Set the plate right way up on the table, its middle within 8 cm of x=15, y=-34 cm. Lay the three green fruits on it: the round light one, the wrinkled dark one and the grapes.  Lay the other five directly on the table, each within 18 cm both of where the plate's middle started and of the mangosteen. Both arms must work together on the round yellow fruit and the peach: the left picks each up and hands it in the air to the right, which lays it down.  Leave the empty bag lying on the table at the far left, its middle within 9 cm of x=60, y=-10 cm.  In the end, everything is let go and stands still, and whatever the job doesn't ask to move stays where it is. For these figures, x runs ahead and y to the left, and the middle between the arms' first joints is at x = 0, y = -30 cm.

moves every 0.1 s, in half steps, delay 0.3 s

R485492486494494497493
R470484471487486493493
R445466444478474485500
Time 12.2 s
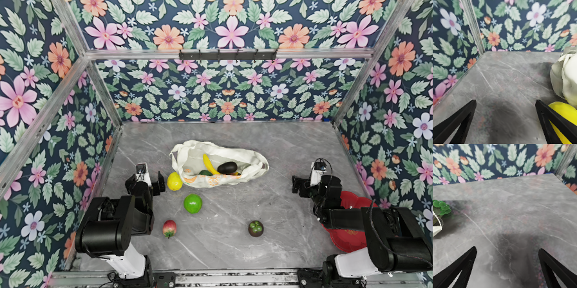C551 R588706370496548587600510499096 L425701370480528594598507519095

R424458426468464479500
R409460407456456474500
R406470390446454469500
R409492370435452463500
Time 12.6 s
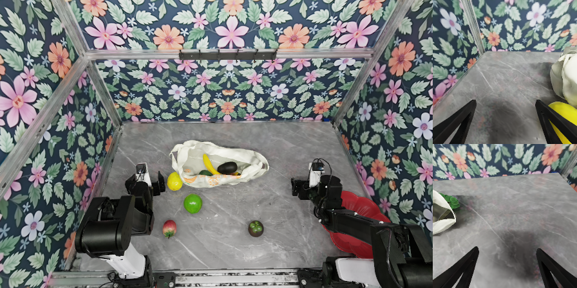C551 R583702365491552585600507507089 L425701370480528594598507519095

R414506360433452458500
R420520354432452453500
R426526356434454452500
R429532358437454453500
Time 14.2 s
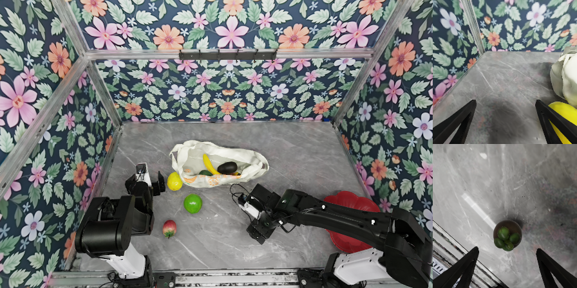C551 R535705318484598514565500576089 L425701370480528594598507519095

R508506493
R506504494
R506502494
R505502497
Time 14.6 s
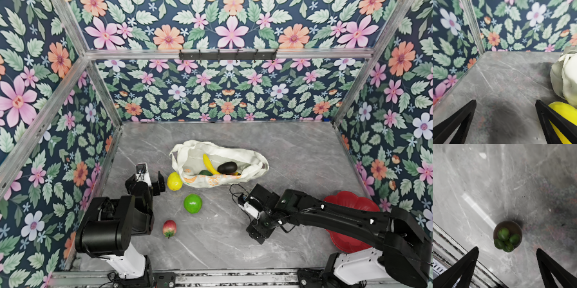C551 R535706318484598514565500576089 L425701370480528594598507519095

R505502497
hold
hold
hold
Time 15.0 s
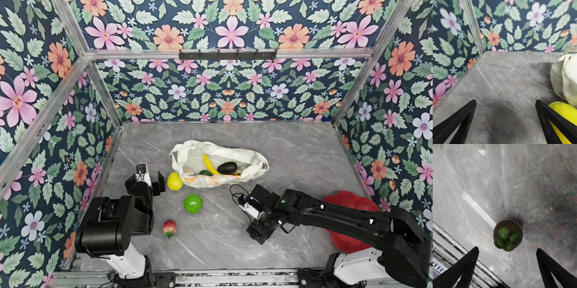C551 R535706318485598513565500576089 L425701370480528594598507519095

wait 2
R497514504
R497526506
R492540509
R485542513
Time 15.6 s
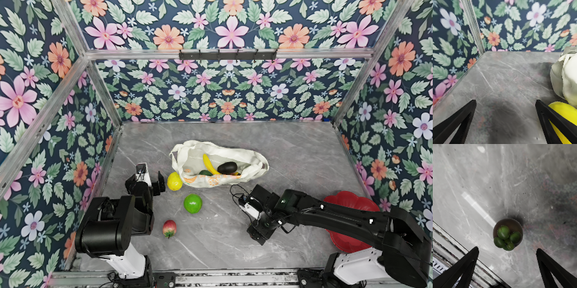C551 R535706318486598512565500576089 L425701370480528594598507519095

R478538517506500506500
R474536519507500508500
R476520518507500508495
R478506514507500508495
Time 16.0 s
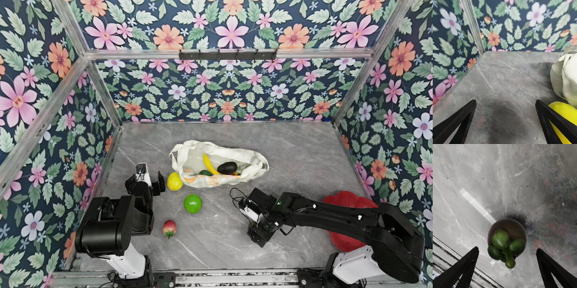C551 R537712317489599510566500575089 L425701370480528594598507519095

R482496513507500508490
R485494511507500508490
R487496510506500506490
R489496509505500504490
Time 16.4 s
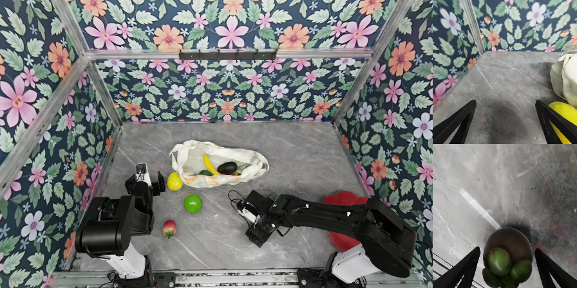C551 R535717318489599510566500575083 L425701370480528594598507519095

R490494506505500504490
R493496504502500503490
R496496505502500503490
R497496504501500502490
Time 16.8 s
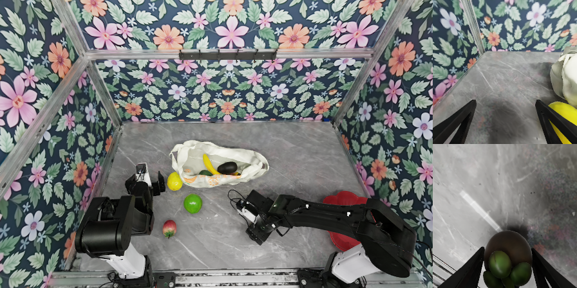C551 R535717319487599511566500575068 L425701370480528594598507519095

R498496501501498502490
R498496501500498500490
R498496501500500500490
R498496501500498500495
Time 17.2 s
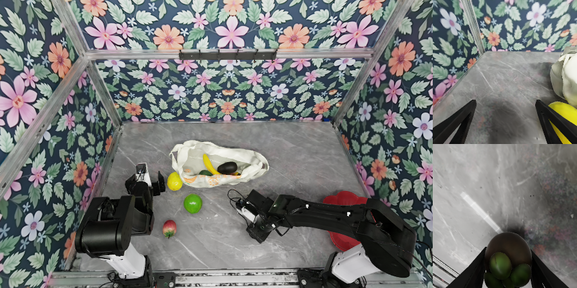C551 R534717319486598512566500575058 L425701370480528594598507519095

R498496501500498500495
R498496501500500500495
R498496501500500500505
hold
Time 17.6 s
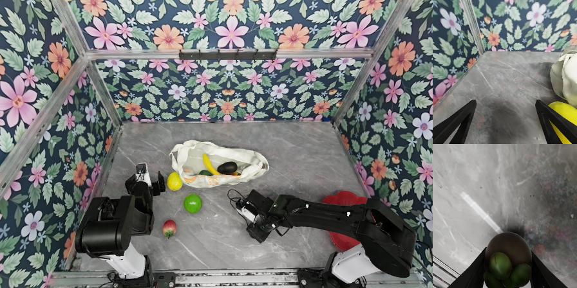C551 R534717319486598512566500575057 L425701370480528594598507519095

hold
hold
hold
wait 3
R500476500
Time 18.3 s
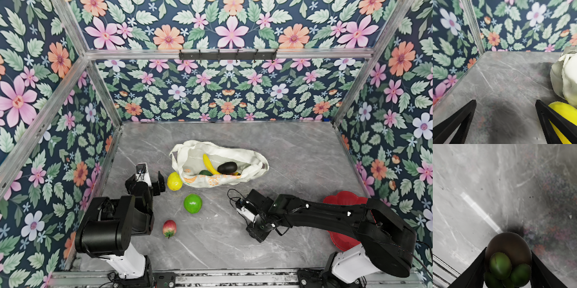C551 R534717319486598512566500575057 L425701370480528594598507519095

R500454500
R507410505
R520384507500504500500
R569396525498512497500
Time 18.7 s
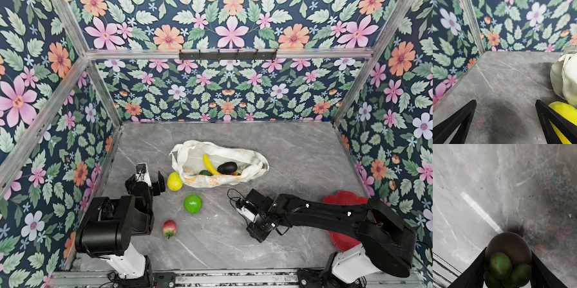C551 R534715319486598512566500575057 L425701370480528594598507519095

R617424540496520493500
R652462550491524489500
R656480552490522490500
R644486556492518493500
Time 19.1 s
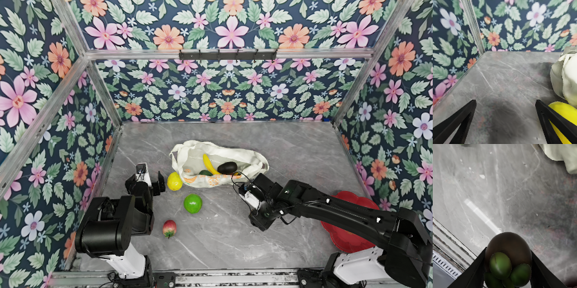C551 R536697325481597517570501571057 L425701370480528594598507519095

R636486559494514497500
R632492563497514499500
R630502567497512499500
R630518567496512500500
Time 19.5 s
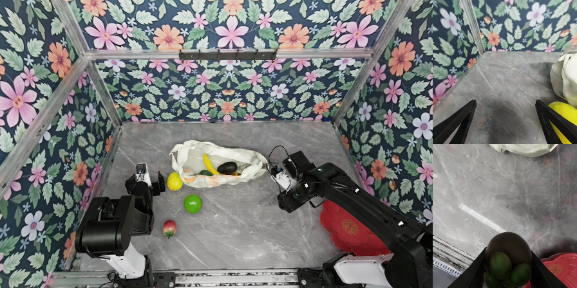C551 R563692337489598517584500554057 L425701370480528594598507519095

R627524571496512500500
R627526575497514504500
R627526582502516503500
R604560575504512503500
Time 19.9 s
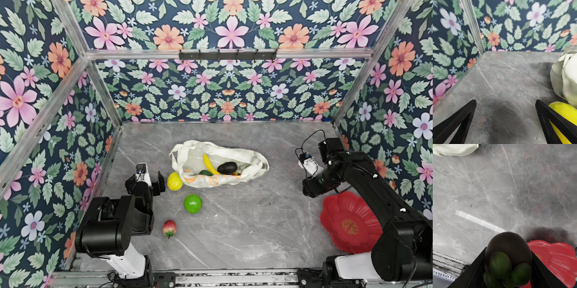C551 R587691348493598517592500540057 L425701370480528594598507519095

R580592561504508503500
R539610537
R513614523
R499598510
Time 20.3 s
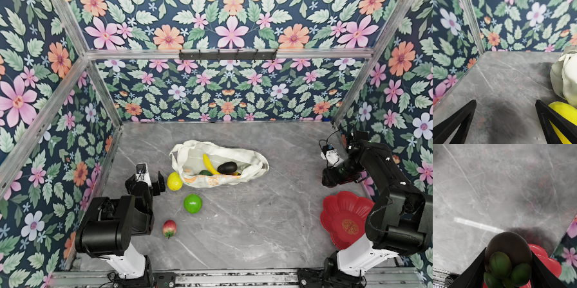C551 R608697359495598517596500527057 L425701370480528594598507519095

R497580511505496502500
R498552513505496502500
R498534508
R496524505
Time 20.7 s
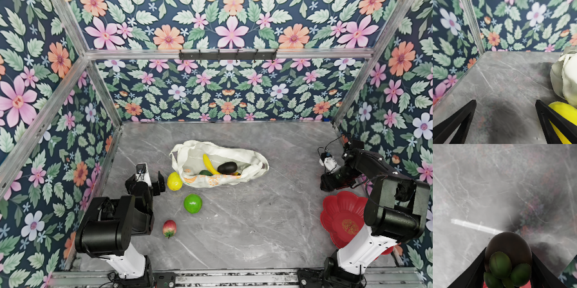C551 R612711361494599516596501526057 L425701370480528594598507519095

R495522498
R493522495497498504522
R492524493497498504522
R492522491495498503514
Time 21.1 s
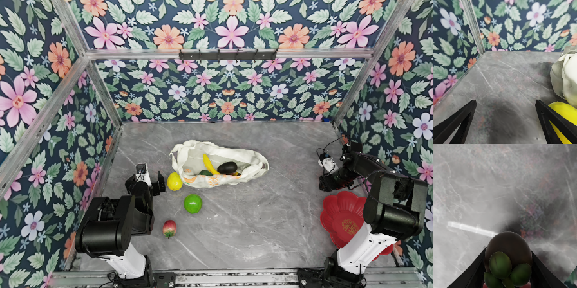C551 R612714363495598519596499527057 L425701370480528594598507519095

R495514491
R498506497
hold
hold
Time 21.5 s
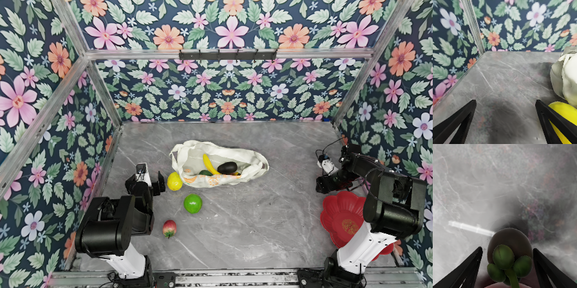C551 R612716363494598518596501527078 L425701370480528594598507519095

R501476497 L509488495492506498500
R500450496 L517478490482512496500
R501400493 L535454485467524491500
R503354494 L550440483455534489500
R482356455503508477495 L577458477431540488500
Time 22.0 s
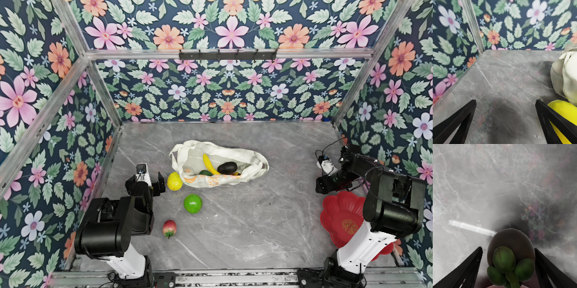C551 R611717362493598517596502528078 L426701370481531593598507518095

R458386404497516458495 L599494465410544491500
R434454354486526439490 L631540463398540498500
R432500339484536426490 L655562461395538504500
R453524343486546418490 L657572465398530511500
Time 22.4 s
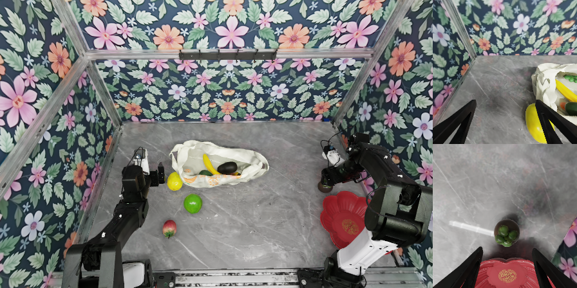C551 R610699362498598521596496528075 L432682372495541591600505504095

R471522355495552413490 L640560467404520517500
R493504389504552422490 L622550472415514520500
R506494412511548430490 L613544476422512521500
R526484449513540449490 L581568477436508517500
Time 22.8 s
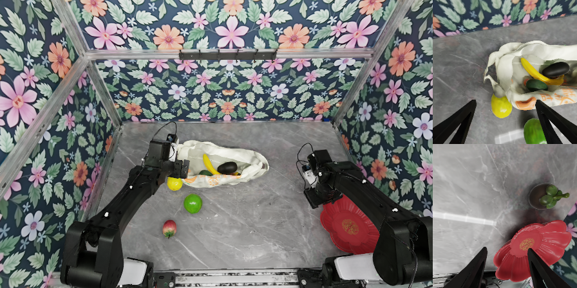C551 R592700337528595511591470528061 L460685373514576564597502477095

R534480471514528464493 L555588476448504518500
R536474487514518476500 L526590474459500514500
R532476491510510481500 L521574484474500510500
R528478493506506483500 L513538490485500506500
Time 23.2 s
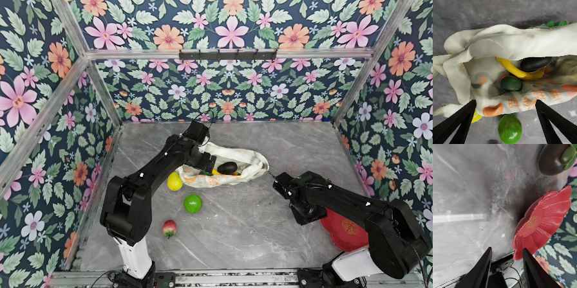C551 R586703325553585504583447515047 L481692375513593535594500466095

R527478494505504484500 L508512493492500502500
R522482494504502486500 L504498495
R517486497501500490500 L502496495
R511490499502500495500 L502498495
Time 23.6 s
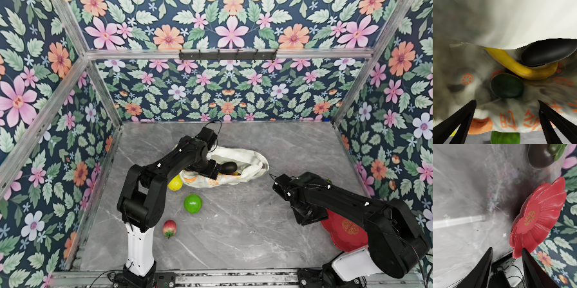C551 R588702324557582504582443508046 L484704373508597522594501465095

R504496500 L502498495
L499500494
L498504492
L498506492
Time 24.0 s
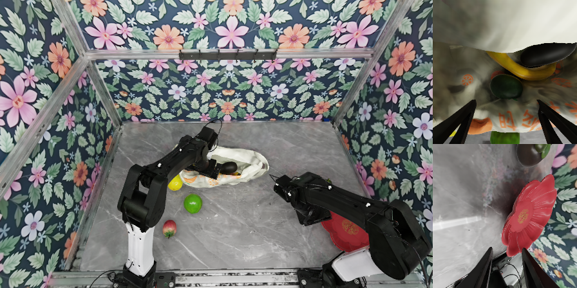C551 R591700324561579504579439507046 L484703374508597523594500465095

L500506496
hold
hold
hold
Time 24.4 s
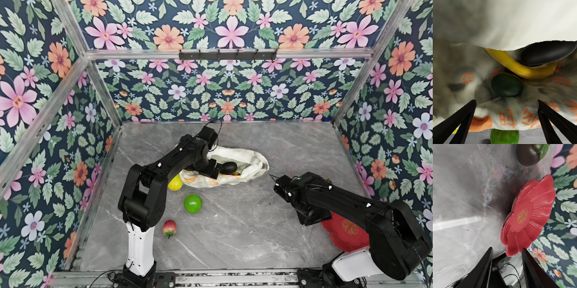C551 R591700324562579504578438507046 L484703373507598521594500466095

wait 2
R505522502
R514542504
R526562506
R533572514
R532566521503494501500
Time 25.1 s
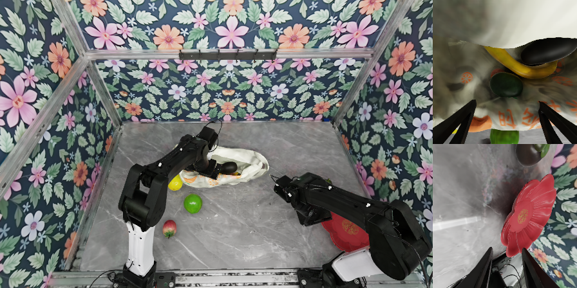C551 R592702323562579504578438507046 L484703373507598520594500466095

R528558525504492500500
R514534529505492502500
R504518528505492502500
R498508524504492500500
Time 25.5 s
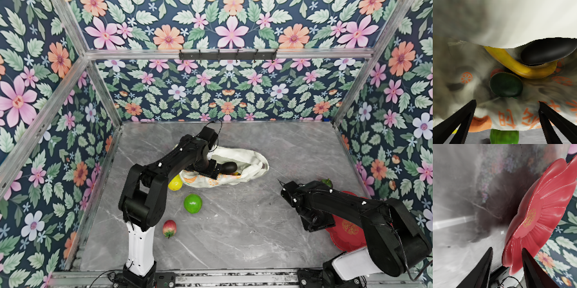C551 R598712321562579500579439506046 L484703373507598520594500466095

R498504517503494498500
R501504511
R502504508
R501504506499498498479
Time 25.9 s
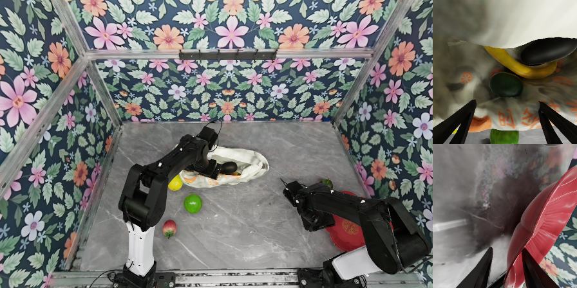C551 R599714324560580503579440507046 L484703373507598520594500466095

R501502502499498498479
R501500502500500500489
hold
R500498500500500500475
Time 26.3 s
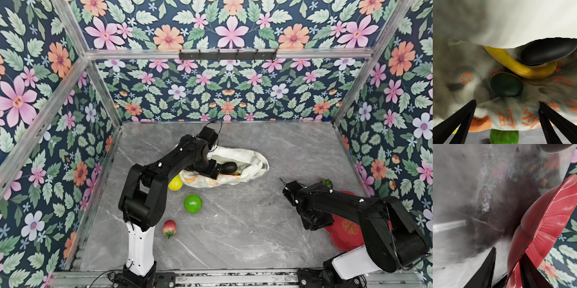C551 R599715325561579505579439508031 L484703373507598520594500466095

R500498500500500500475
R500500500500500500491
R487510498499502510500
R487510498499502510500
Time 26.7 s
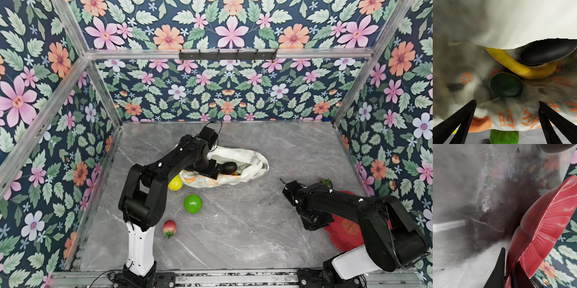C551 R600714325563578505577437508007 L484703373507598521594500466095

R489510497499502510500
R489508497498502508496
R491508496499502507496
R491506496497502506496
R491506496497502506496
R491506496498502505496
R492506498498502505496
R492506498498502505496
R494506497498502505496
R494506497498502505496
R494506497497502506496
R494506497497500506496
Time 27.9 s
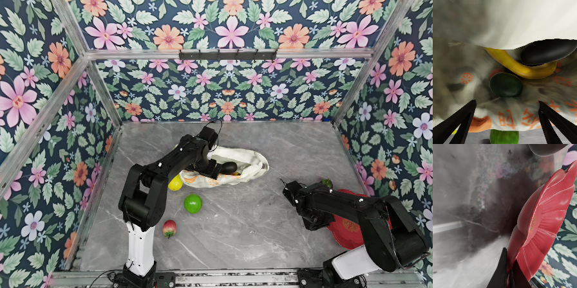C551 R601714325564577506576436508005 L484703373507598521594500466095

R494506497497500506496
R494506497
R494506497
R493482495
R493458495
R479416496497496504496
R475382493498490497496
R439394493499472487496
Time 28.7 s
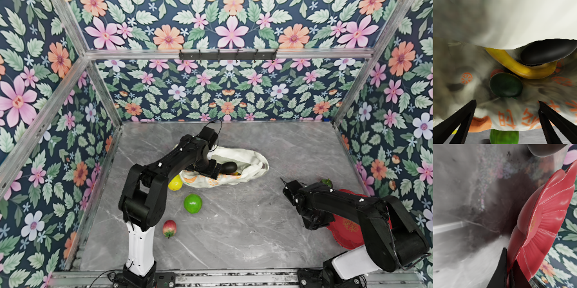C551 R600713325562578505578438506005 L484703373507598521594500466095

R416418490505458476496
R400448490507450468496
R401460499514450464496
R397464510524452468496
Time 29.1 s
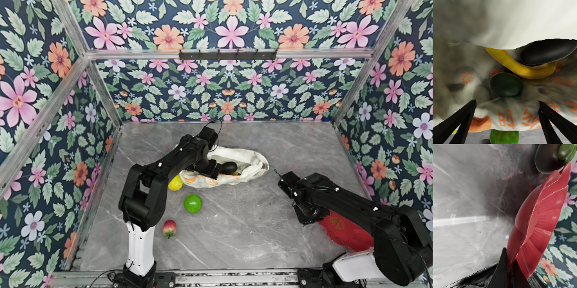C551 R588704326549587505586451512005 L484703373507598521594500466095

R392464512531448473496
R389468507535446476496
R386470505535444480496
R382476498536444482496
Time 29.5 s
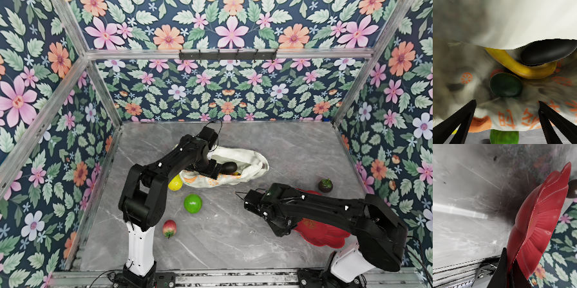C551 R560704318546588515576452543004 L484703373507598521594500466095

R374478493537444488496
R370482486536442491496 L503506501493504504500
R366484482536440496496 L504514503485510506500
R375492486536444498496 L505536504478516510500
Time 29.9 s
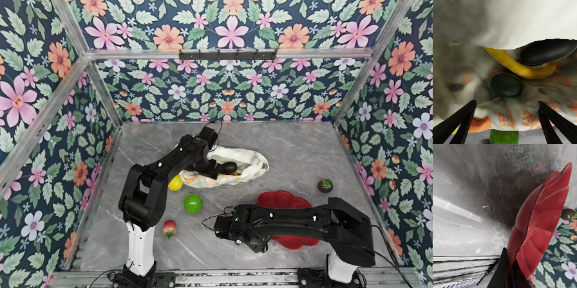C551 R538705310542586529560450563005 L484703373507598521594500466095

R383498492534448499496 L502558495472520511500
R417510512532460500496 L495568487475516512500
R443522525531472501496 L491566484482512508500
R466530533527480503496 L492554486489506504500
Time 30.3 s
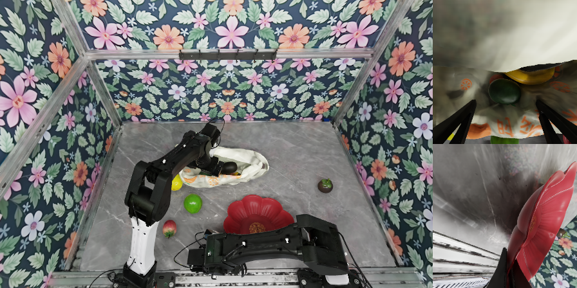C551 R517708300533585541541448575005 L486705376507598517593500462095

R468538532523484508496 L493550492494504501500
R468534529519486510496 L492544491495502503492
R468528525517488509496 L491536489493502504492
R471524521514490508496 L490526487495502503495
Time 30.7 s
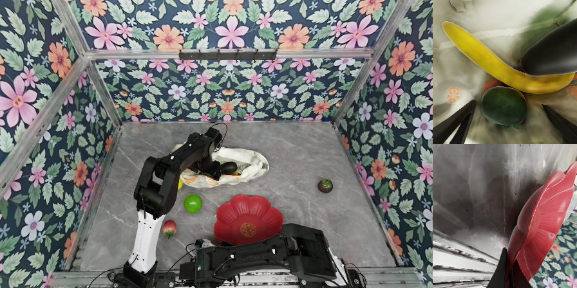C551 R513711299532581549532442575005 L487713376504599510590500457095

R471524518511490508496 L490520487495502503500
R473522517511490508532 L490518487495502503460
R471522518511490508532 L489516485493502504460
R478512526516490505522 L490514487495502503460
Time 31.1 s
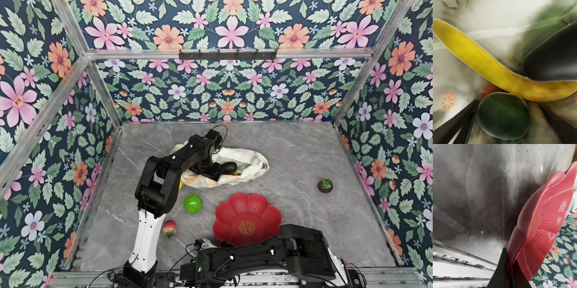C551 R512712300530580552531440574005 L487716376504599510590500457088

R494484538525492500500 L491512489495500503460
R498476538527494499500 L491512489495500503460
R498476538527494499500 L491512489495500503460
R497476536526494501500 L493512488495500503490
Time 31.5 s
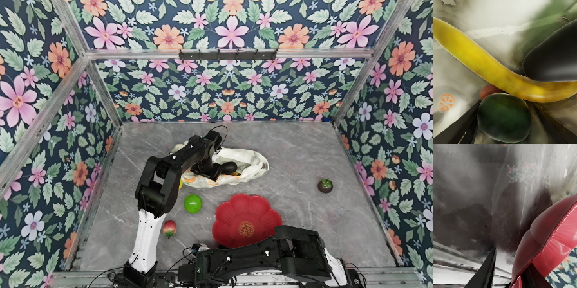C551 R509718297527585546532447578036 L487717376505599510590500456073

R498478533525494500500 L493512488495500503490
R500480528521496500500 L493512488495500503490
R499480523518496499500 L493512488495500503490
R502482520513498499500 L493512488495500503490
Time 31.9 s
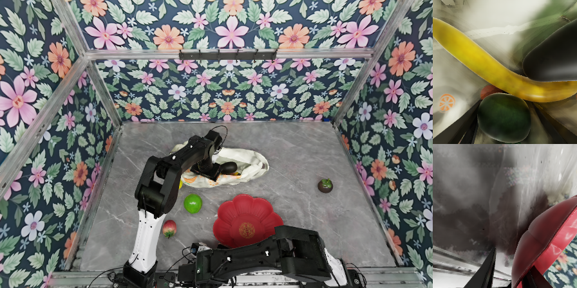C551 R508718298526583549532445577036 L487717376505599510590500456073

R502484515511498499500 L493512488495500503490
R503488510506500499500 L493512488495500503490
R504492503 L493512488495500503490
R503494501 L491512489495500503490
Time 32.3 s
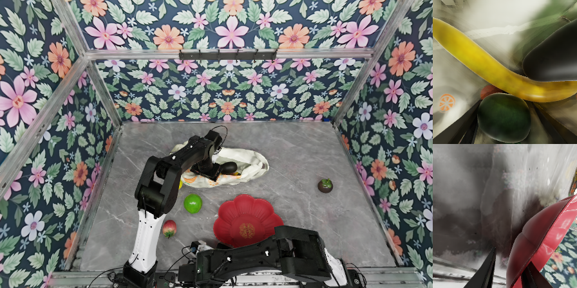C551 R508717301525580554530440574036 L487717376505599510590500456073

R502494499 L491512489493500504490
L493512488493500504490
L493512488493500504490
R496498497 L493512488493500504490
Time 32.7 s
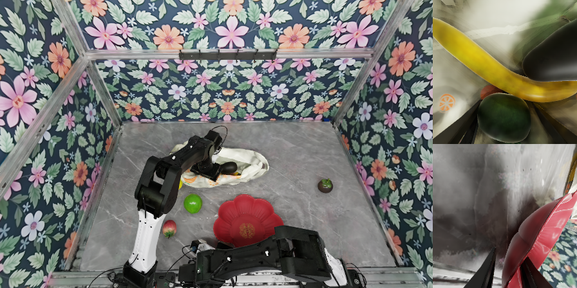C551 R508716302525579556530438573036 L487717376505599510590500456073

R496498497 L493512488493500504490
R496498497 L493512488493500504490
R496498497 L493512488493500504490
R497498499 L491512489493500504490
R497498499 L491512489493500504490
R497498499 L493512488493500504490
R491480484 L495508491493498504514
R486460471 L496504493493498504514
R489424456498504505500 L496500497495496503513
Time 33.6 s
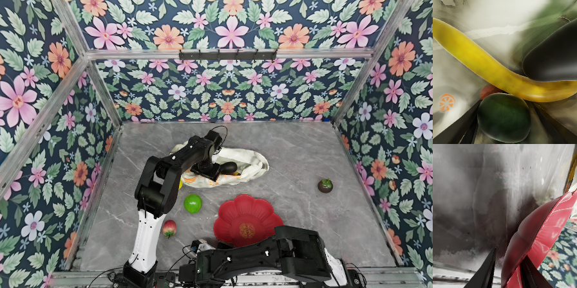C551 R509716302526578556529438573036 L487717376505599510590500456073

R501400444497506504500 L501492506
R554408490494520515524 L503482510494490501500
R600422543491532525524 L504480511489484504500
R636444586488540532513 L501484506479476507500
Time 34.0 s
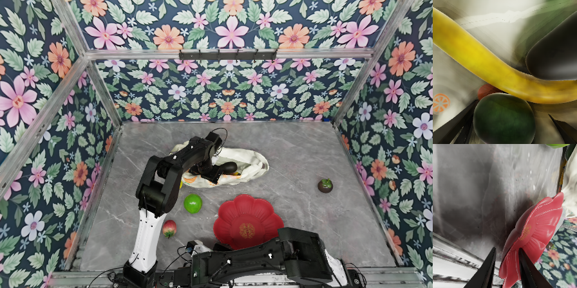C551 R505708298523579557532439572036 L486719374503600507590500456086

R629462602488542539500 L496490493472472511500
R610478597488536544500 L491494480472472511500
R597484590488530544500 L489496472474474510500
R590484591489526545500 L488492475481480506500
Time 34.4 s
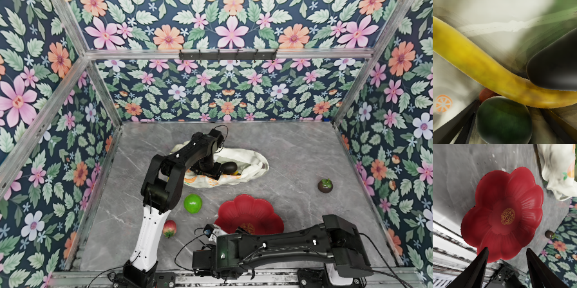C551 R521693305521583552552446566059 L487718377500600501592500460086

R585482594490524547500 L494486485490486503500
R583482595490522547500 L496484493496490500495
R580482597490518547500 L497484499497492499495
R572484595491512544500 L498486501499492498490
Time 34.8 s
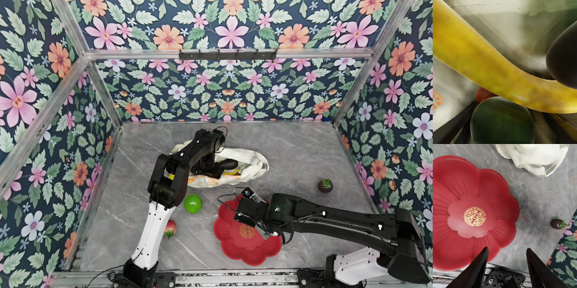C551 R543687322514589544578463550059 L486720374496599490595501468086

R562484594493508545500 L499486503500492500490
R537484578498498540500 L500486504500494500490
R515476572503494537500 L500488504502496499490
R485482554507486528500 L499496503500498500490
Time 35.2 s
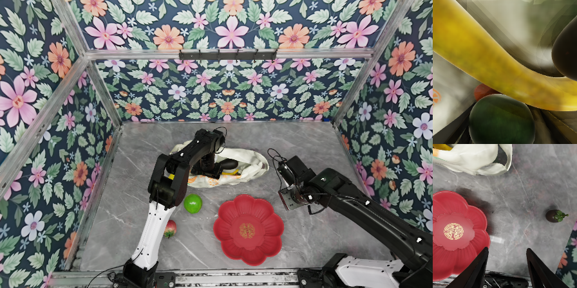C551 R564683338505593537594483529059 L486719373496599488595500470076

R471490539506482519500 L497502499498498501490
R467494528508484514500 L497502499498500501490
R472494527509486511500 L500502500500500500495
R475492528509488508500 L501502502500502500495
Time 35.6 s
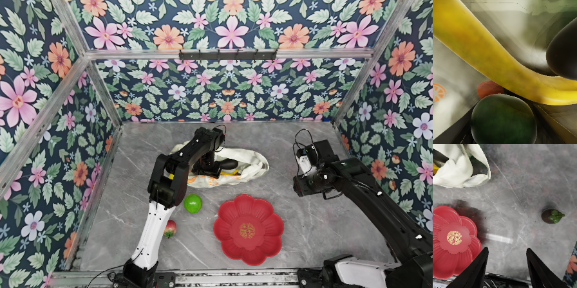C551 R573681345496594534597496523059 L486718374496599489596500472070

R477492529509490508500 L501502502500502500495
R480492525508492507500 L501502502500502500505
R487494519507496505500
R493494513506498503500
